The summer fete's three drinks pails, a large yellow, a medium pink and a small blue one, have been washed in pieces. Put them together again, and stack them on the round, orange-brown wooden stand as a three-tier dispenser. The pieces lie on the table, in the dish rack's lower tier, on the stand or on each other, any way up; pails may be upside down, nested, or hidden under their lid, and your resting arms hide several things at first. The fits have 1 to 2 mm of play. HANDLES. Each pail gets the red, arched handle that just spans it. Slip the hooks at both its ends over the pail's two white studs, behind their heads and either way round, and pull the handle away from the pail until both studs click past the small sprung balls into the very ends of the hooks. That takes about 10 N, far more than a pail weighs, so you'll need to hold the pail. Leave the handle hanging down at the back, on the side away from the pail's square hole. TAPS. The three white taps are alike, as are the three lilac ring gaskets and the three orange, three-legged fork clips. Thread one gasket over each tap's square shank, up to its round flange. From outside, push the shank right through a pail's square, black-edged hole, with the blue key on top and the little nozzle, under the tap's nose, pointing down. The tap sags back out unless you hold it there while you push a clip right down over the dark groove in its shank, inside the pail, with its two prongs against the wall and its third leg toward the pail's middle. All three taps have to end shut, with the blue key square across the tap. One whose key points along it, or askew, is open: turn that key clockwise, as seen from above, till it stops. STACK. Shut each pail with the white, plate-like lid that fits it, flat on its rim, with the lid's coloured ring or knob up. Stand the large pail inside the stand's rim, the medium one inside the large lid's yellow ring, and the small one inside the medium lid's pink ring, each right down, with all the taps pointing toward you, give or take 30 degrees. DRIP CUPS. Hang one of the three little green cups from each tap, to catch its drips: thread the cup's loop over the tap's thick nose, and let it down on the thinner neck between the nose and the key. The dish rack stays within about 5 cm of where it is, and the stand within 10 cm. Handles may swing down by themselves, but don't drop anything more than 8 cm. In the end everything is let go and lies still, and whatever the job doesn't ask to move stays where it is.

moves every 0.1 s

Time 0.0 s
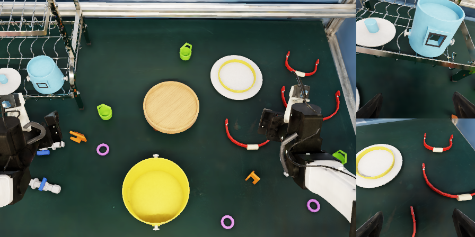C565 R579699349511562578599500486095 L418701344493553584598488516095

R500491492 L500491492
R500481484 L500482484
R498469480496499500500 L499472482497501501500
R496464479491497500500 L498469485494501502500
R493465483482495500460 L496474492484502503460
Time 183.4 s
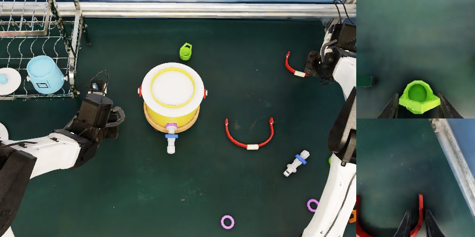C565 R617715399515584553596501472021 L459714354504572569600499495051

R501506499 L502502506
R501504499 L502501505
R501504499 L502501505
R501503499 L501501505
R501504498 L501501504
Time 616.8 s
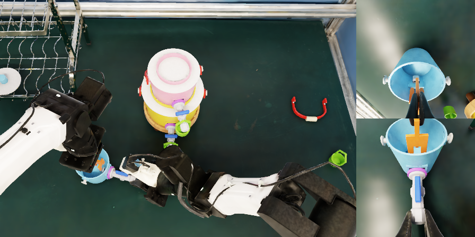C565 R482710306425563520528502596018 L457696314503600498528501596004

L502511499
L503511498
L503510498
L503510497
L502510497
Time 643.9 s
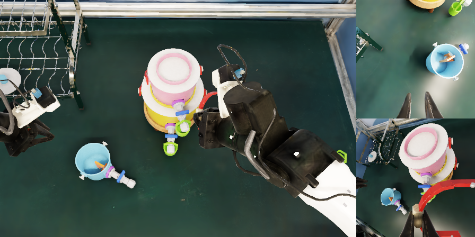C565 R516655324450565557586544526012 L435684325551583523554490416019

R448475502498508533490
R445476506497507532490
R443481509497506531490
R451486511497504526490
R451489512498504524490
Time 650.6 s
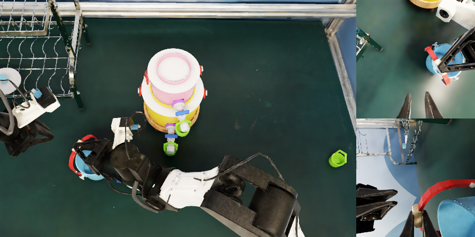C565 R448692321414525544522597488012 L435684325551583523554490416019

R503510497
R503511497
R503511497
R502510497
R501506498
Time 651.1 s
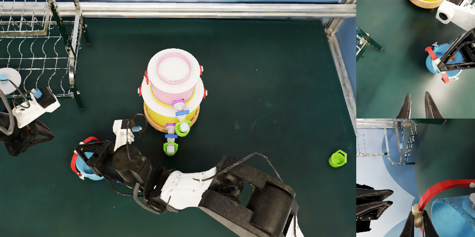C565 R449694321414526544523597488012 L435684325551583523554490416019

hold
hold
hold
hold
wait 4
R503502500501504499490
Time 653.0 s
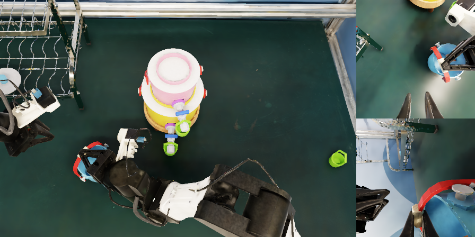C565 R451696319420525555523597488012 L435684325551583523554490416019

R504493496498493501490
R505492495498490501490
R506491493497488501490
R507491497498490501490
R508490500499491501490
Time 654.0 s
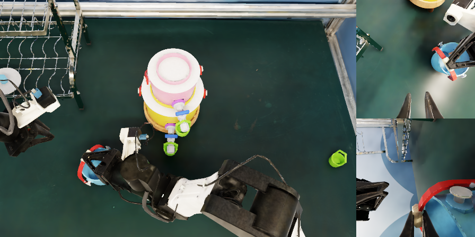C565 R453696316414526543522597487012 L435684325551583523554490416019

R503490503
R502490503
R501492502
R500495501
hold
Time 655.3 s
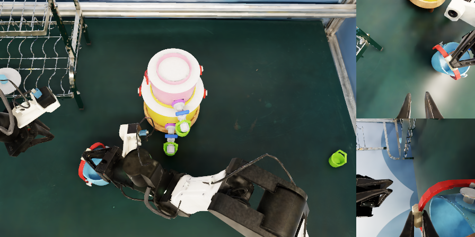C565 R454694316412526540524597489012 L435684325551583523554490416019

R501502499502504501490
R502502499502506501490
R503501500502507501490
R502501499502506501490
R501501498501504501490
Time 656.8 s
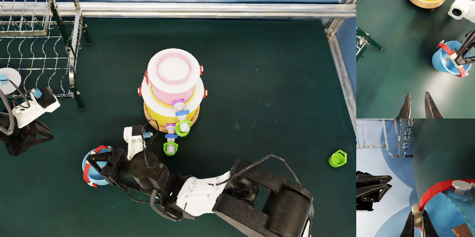C565 R457694314411526537524597489012 L435684325551583523554490416019

R502495497500495502490
R501496497500497502490
R500497498
R500498499
R500497500
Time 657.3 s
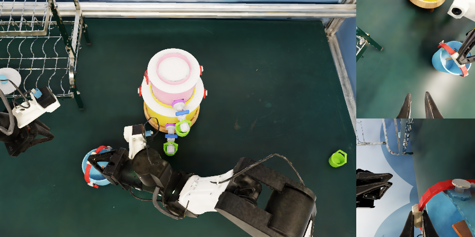C565 R457694314410526534523597489012 L435684325551583523554490416019

R500497500
R500497500
R500498500
R500498500
hold
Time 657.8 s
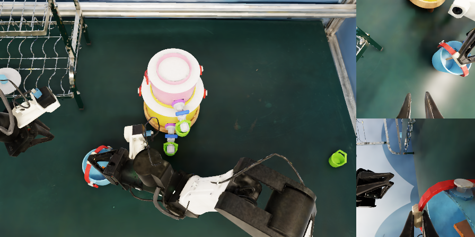C565 R457693314409524534522597490012 L435684325551583523554490416019

hold
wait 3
R500496500501500501490
R501491500502499503490
R502490499503500507490
R503490499505500510490
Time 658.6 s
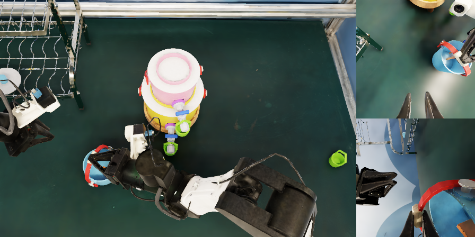C565 R458691314408521535519598492012 L435684325551583523554490416019

R505491498506500515490
R505495498507500519490
R505500498507500519490 L509503496500499500500
R505498498507500518490 L518506492500497501500
R503495498505500513490 L526509489501495501500
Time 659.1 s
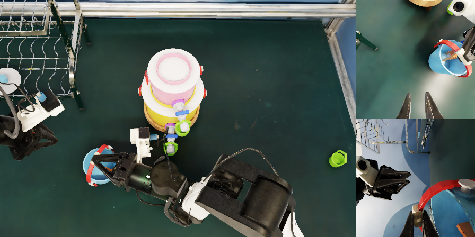C565 R460690313407500536500600500012 L438686322551583521554488417019

R502495499503500509490 L528507491503494502500
R501499499501500505490 L526507496505492502500
R500503500 L525508499505490502500
R500506500 L524509500505490502500
R500508500 L524508502505489502500
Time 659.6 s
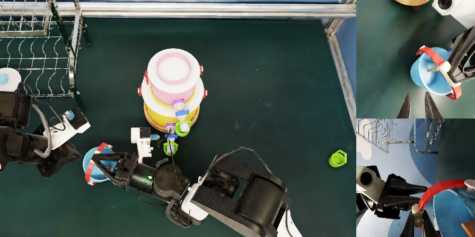C565 R460688313407494536494600502012 L451691315548585523557490419019

R500507500 L514503507505491501500
R500503500 L505499511505492501500
L501501515505494500500
L504508514505496500500
L507512513504497500500
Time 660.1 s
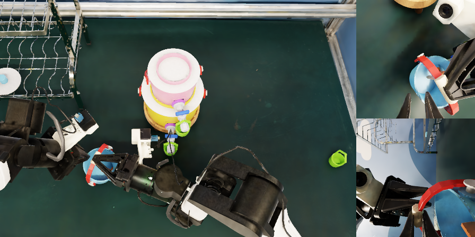C565 R460689313407493536493600501012 L454694316546584527562491422019

L508514513503498500500
L505508513503498500500
L504506513504498500500
L504506512504498501500
L505508510503499501500
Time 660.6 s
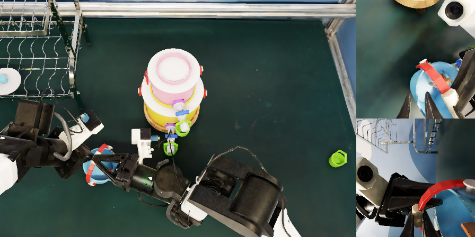C565 R461689313407493536493600501012 L456697318546584528562492422019

L505509509
L505509510
L505509510503498500500
L504507509503498500500
L502504508503498500500
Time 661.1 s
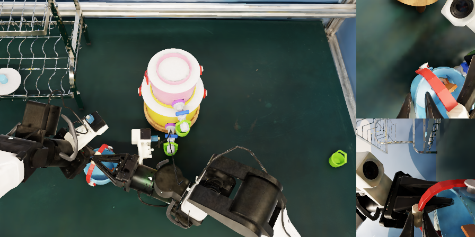C565 R461689313407493536493600501012 L458700319546584528562492422019

L501501508
L501501507
L500502506
L500502506502499501480
L500501505501500501480
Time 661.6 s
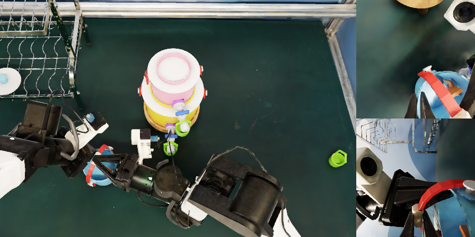C565 R460690313407494535494600501012 L458701320546584530563493423005

L500501504501500501494
R500498500
R500497500 L499499502
R500497500 L499499502
R500497500 L499499502
R500497500 L499499502
R500497500 L499499502
R500497500 L499499501
R500497500 L499499501
R500497500 L499499501
R500497500
R500497500
R500497500
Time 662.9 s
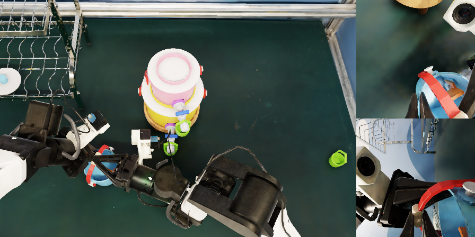C565 R460690313407495536495600501012 L458701320546584530563493423005

R500497500
R500497500
R500497500
R500497500
R500493500 L499501498499500501496
R500488500502501502490 L497503496498500502496
R500483500502502503490 L496505495497500502496
R500478499503502504490 L495508493496499503496
R500473499504502504490 L494510492495499504496
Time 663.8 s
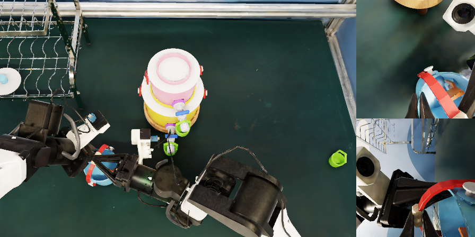C565 R460690313407495536495600501012 L458701321546584530562494422005

R501468500504503505490 L492512490495499505496
R501462500505504506490 L492512490495499505496
R502458499506504508490 L492513489494499504496
R502453498507503509490 L493513489494499504496
R502450497508503510490 L495512488494500503496
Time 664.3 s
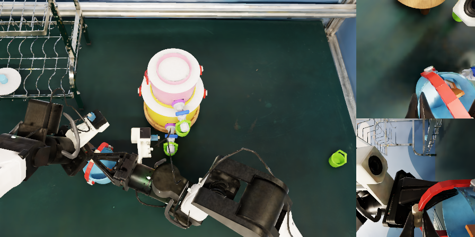C565 R460688313408496538496600502012 L458701321544584531563495422005

R502455498507502510490 L495512487494500503496
R503456498506502511490 L495513487494500503496
R503456499506502511490 L496512488494500503496
R504456499506502511490 L496511489495500503496
R504455500506502512490 L496510490495500502496
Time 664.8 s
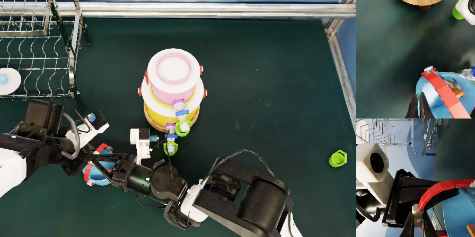C565 R460688313408497538498600502012 L457701321544585529563494423004

R504455500507502512490 L497509491496500502496
R504454500507502512490 L497508492496500502496
R504454500508502513490 L496507493497500502496
R503455500508501514490 L496507494497499503496
R503456500509501515490 L495508495498499504496
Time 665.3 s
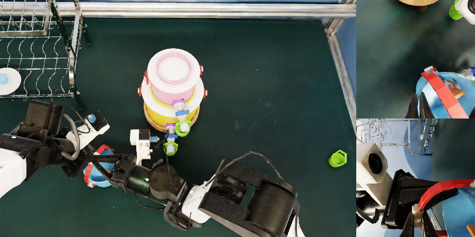C565 R460688312408502539502600500012 L458701320545585528562492422004

R503456500509501516490 L494508495498499504496
R503456500509501516490 L494508495498499504496
R503462500508501514490 L494508495498499504496
R503468500507501513490 L494508495498499504496
R503474500506501511490 L495506497498499503496
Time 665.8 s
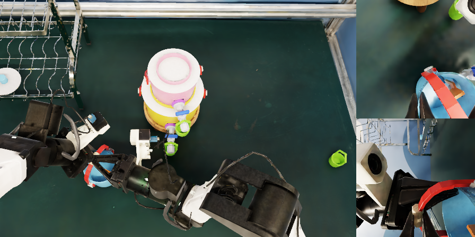C565 R460688312408503539502600499012 L458701320546584528562492422004

R503480500505501509490 L496504498499499502496
R503485500504501507490 L497503499
R503489500504501506490 L498502500500499501496
R503491500503501506490 L498501500
R503494500503501505490 L499500501
R503497500502501504490 L499500501501499501496
R503500500502501503490 L500499502
R503503500501501502490 L500498502501499500496
R503502500 L501497503502499499496
R503502500 L502496504
R503503500 L502496503
R503503500 L501496503
R503503500 L501496503
R503502500 L501496503
R502502500 L501496503
R502502500 L501497503
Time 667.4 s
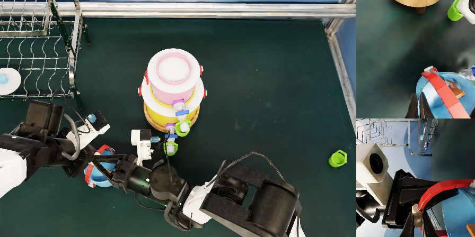C565 R460688312408502540502600500012 L459701320546584528562492422004

R501502501 L500497503
R501502501 L500497503
L500497503
L500497503
L500497502
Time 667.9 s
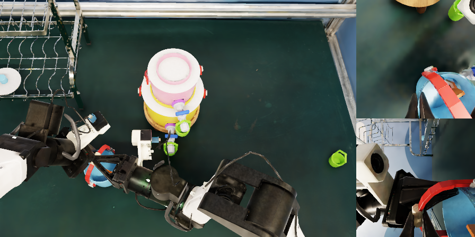C565 R460688312408500540500600501012 L459701320546584528562492422004

L500497502
L500497502
L501498502
R500502500 L501498502
R500502500 L501498502
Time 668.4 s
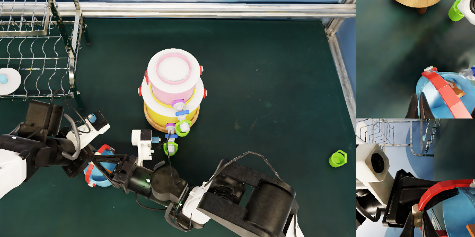C565 R460687312408499540500600501012 L459701320546584529562493422004

R500502500 L501498502
R500502500 L501498502
R500502500 L501498502
R500502500 L501499502
R500502500 L501499502
R500502500 L501499502
R500502500 L501499502
R500503500500500500490 L501500500
R501504500500500501490 L501501499499500501496
R501504500
R500503500
R500502500 L501500499499501500522
L501500499499501499522
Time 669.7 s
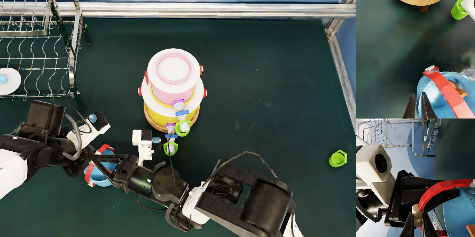C565 R461687312409496541497600502012 L458701320543585530564495423017

R500504500 L502499499499501499516
R499508498 L504499497499502498500
R499509498499499497490 L504499497499502498500
R499509498499499497490 L504499497498502498500
R499509498499499497490 L501494495498502498500
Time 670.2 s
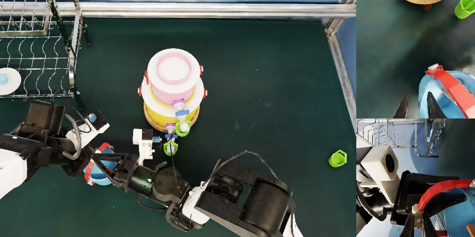C565 R461686313409494541495600502012 L457701321542586530564495423025

R498509498499499496490 L498488494499502498500
R498510499498499496490 L492479491
R499511499498499496490 L487470488
R499511499498499496490 L480464489
R499511500498500496490 L477464490
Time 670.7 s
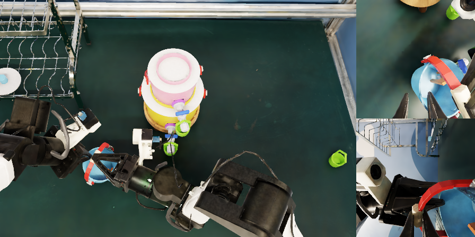C565 R461685312409493540494600503012 L454695318544585528564493423025

R499511500498500496490 L473470490
R499510500498500496490 L475475489
R499508499499500497490 L478479490501503499500
R499505499 L484482491502504499500
R500504500 L488483494503504499500
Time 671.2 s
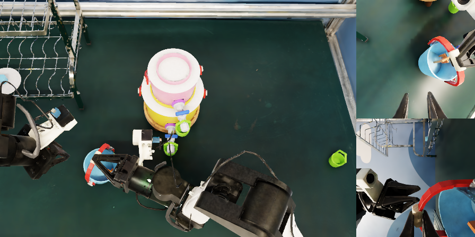C565 R461687312409496540496600502012 L443687315542586527566492425025

R500504500 L491484495503504499500
R499504499 L492485497504504499500
R500504500 L493486499504503499500
R500503500 L494487499504503498500
R500503499 L495486500504502498500
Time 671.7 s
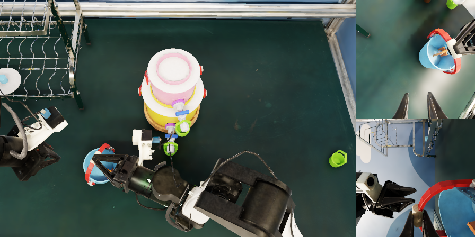C565 R461687312409496540497600502012 L439684312543587526564491424025

R500503499 L495486500505502498500
R500503499 L496488501505502499500
R500502499 L498489501505502499500
L500490502505502499500
L501490503505501499500
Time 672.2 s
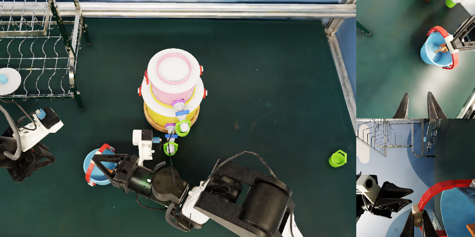C565 R461688313409497541498600502012 L437683312543587525563491423025

L501490504505501499500
L501490504505501499500
L501490504505501499500
L501492503504501499500
L501495503
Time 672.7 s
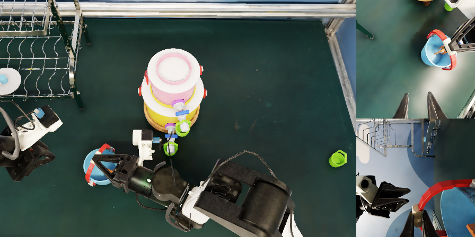C565 R461688313409497541498600502012 L437681312544586528563493422025

L500498502
hold
hold
hold
hold
R498500501497500495490
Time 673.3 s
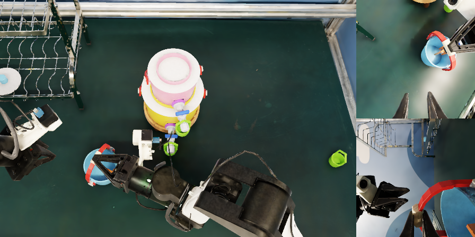C565 R461688313409497541498600501012 L437681312544585528562493422025

R495501502495500490490
R492501504491500483490
R490500506489500479490
R489502506488500476490
R489504506488500475490
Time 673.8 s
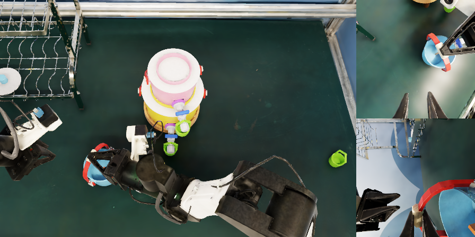C565 R457689314411521540519598491012 L437681312544585528562493422025

R491506504488500474490
R494506504488500474490
R496507502487500473490
R498507501487500473490
R500508500487500472490
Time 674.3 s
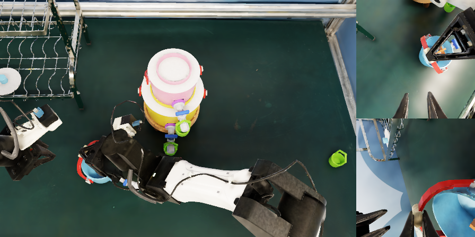C565 R453691317422552534547585478012 L437681312544585528562493422025

R501512499487500472490
R502516497488500474490
R505520495489499476490
R508516493492499483490
R507509493495499489490
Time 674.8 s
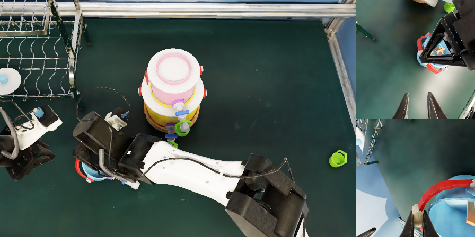C565 R451693318436572527565569469012 L437681312544585528562493422025

R506505494497500494528
R504504495498500495528
R503503495499500496521
R501501497
R499498499
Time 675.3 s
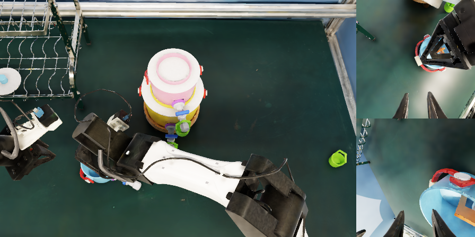C565 R453695317441577525570564468038 L437681313544585528562493422025

R498497500
R498497501
R499499501
R504493498
R510486495
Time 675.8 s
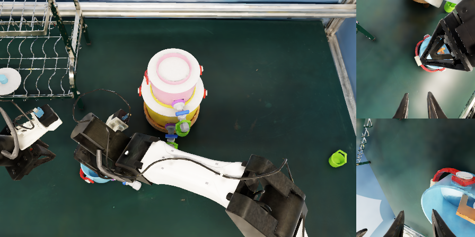C565 R453695317441577525570564468038 L437681313544585528562493422025

R515480493
R519473491
R516474493
R511478496
R508488497
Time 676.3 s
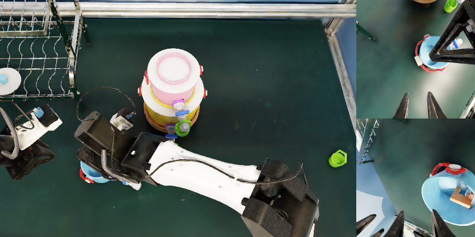C565 R456690315441577526570564468038 L437681313544585528562493422025

R508494497
R507494498
R507493498
R505492499
R503491500
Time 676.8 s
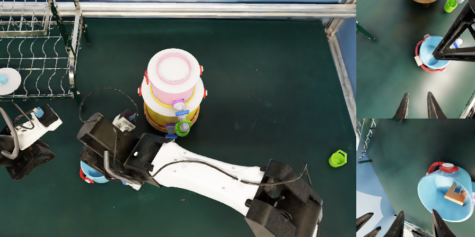C565 R457690314442577525570563468038 L437681313544585528562493422025

R501493501
hold
R500502500
R499503499
R499502499
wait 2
R501501500502495498485 L493502509501494500512
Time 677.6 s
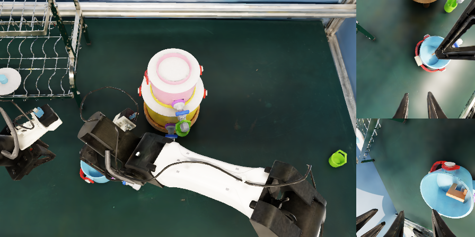C565 R458688314441576526570564469035 L437681313544585528563494422028

R502500499505490496485 L486503519502489501512
R503501498507484494492 L478506529504483501506
R504501498509480493500 L472508534505479502500
R504500500507483494500 L476507528504482502500
R504499501508482495500 L474509528504480501500
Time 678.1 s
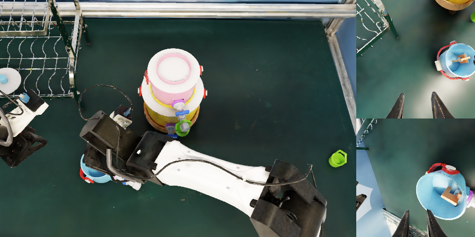C565 R459689313442578521578561488024 L429682323537584541576498435036

R503498500509480495500 L471511528505478501500
R501497500507483496500 L475511523504481501500
R501496500508482496500 L472511523504480501500
R501495500509479496500 L469509526506478500500
R500494502508483497500 L474509521505481500500
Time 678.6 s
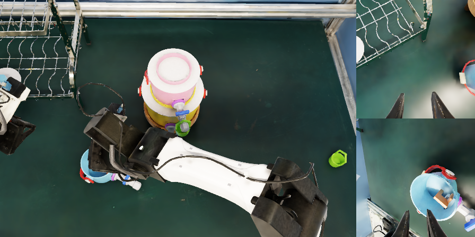C565 R461690312443580517582557509024 L420684331527581552588501452036

R500493502508481497500 L471508521506480499500
R500494501509479497500 L467506524507478499500
R499495501507483498500 L472505519506482500500
R500496500508481498500 L469505519507480499500
R501497500508479497500 L467504519508478499500
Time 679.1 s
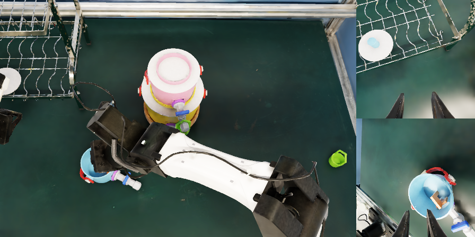C565 R462690312443581512580551532024 L410685338515577562596503473036

R502496500510475497500 L460504522509475498500
R502495500511474497500 L458503524510475498500
R502497499511473498500 L464502527510479498500
R502497498511472498500 L471502530509482498500
R502496498510471499500 L481503534507487499500
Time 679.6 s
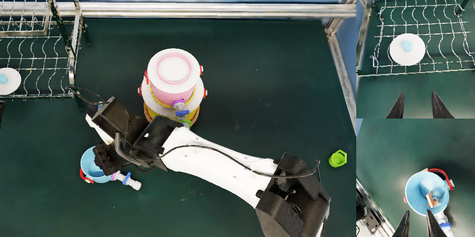C565 R465689312444582505566541563024 L396689347500571570600500500036

R501496498511471499500 L487501539506491500500
R501496498510471500500 L491496542507494502500
R502499496510471500500 L495495542506496502500
R501500497506479500500 L497495529505497502500
R501501497506479500500 L497495517504497502500
